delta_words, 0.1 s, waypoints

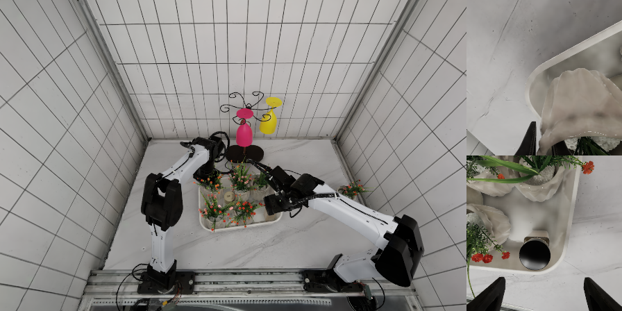R 174 731 357, -6 96 28, 97 -1 25, 78. L -127 762 478, -16 99 2, 92 16 -37, 12. Camera 882, 0 77 64, 100 0 0

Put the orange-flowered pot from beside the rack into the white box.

R right 0 tipaway 0 open 1 L right 1 down 11 away 2 tipaway 1 tipright 1 close 12
